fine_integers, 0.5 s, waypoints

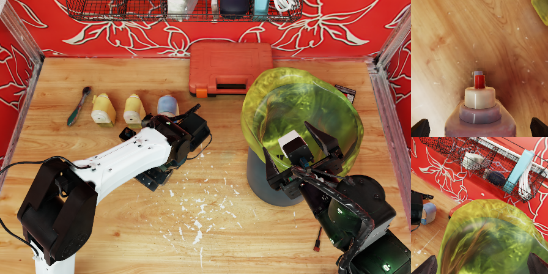R 277 -158 320, 92 37 -15, 40 -82 41, 82. L 335 135 63, 23 40 -89, 87 -49 1, 89. Camera 12 -24 838, 46 3 -89, 2 -100 -2
27716,-15767,32037,21703,9337,20259,8221,33474,13452,6318,-24510,-14438,-6040,8898

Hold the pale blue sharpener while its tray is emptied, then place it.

27716,-15768,32039,21726,9326,20269,8300,33517,13515,6263,-24522,-14387,-6009,4854
